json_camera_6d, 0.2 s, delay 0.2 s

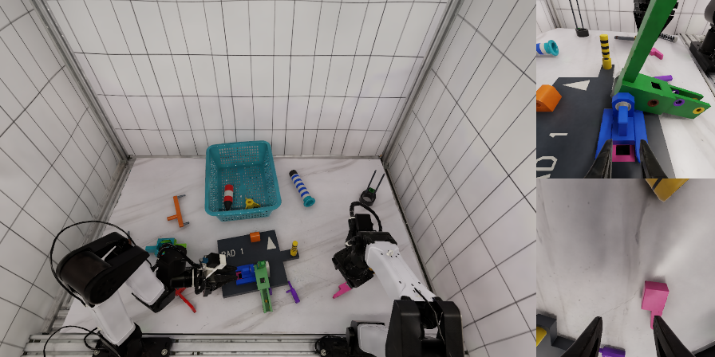R 230 292 839, -10 58 81, 49 74 -47, 46. L -107 290 840, 94 5 34, 19 74 -64, 22. Camera 886, 0 -65 -76
{"right": {"position": [0.230, 0.292, 0.839], "rotation": [0.867, -0.349, 0.355, 0.488, 0.737, -0.468], "gripper": 0.046}, "left": {"position": [-0.107, 0.290, 0.840], "rotation": [0.279, -0.671, -0.687, 0.194, 0.740, -0.644], "gripper": 0.022}}

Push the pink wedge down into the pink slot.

{"right": {"position": [0.236, 0.299, 0.832], "rotation": [0.886, -0.333, 0.321, 0.459, 0.721, -0.519], "gripper": 0.047}, "left": {"position": [-0.107, 0.290, 0.840], "rotation": [0.279, -0.671, -0.687, 0.194, 0.740, -0.644], "gripper": 0.022}}
